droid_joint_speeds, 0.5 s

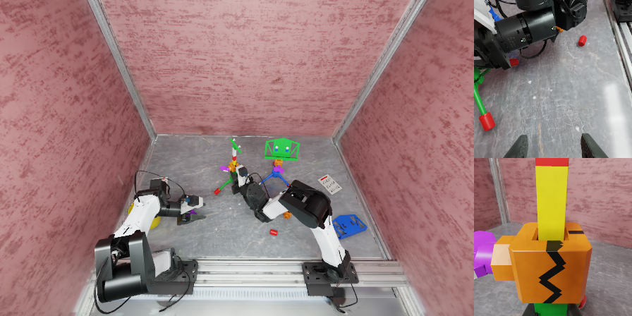R joints 50 128 55 72 21 1, 395 71 121, 87 49 -1, 49 -87 0, 20. L joints 11 70 37 -59 61 100, 192 195 143, 16 -86 -49, -99 -12 -12, 46. Camera -120 75 863, 63 -2 -78, 0 -100 3

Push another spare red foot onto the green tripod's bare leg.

[0.00, 0.00, 0.00, 0.00, 0.00, 0.00, 0.99, 0.00, 0.00, 0.00, 0.00, 0.00, 0.00, 0.49]
